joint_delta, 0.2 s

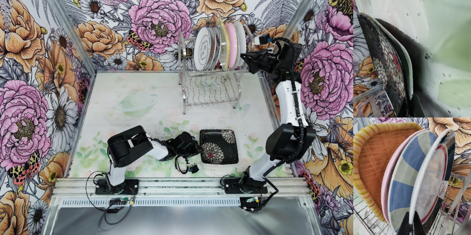R joints -12 99 98 -20 -53 -16, 484 -272 384, 72 66 -21, 67 -74 -2, 5. L joints -61 111 42 33 13 106, 182 -104 23, 18 -79 -59, -1 60 -80, 6. Camera -153 30 951, 50 -1 -87, -1 -100 1

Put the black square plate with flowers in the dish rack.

R499499499488503505495 L504441504463498503494
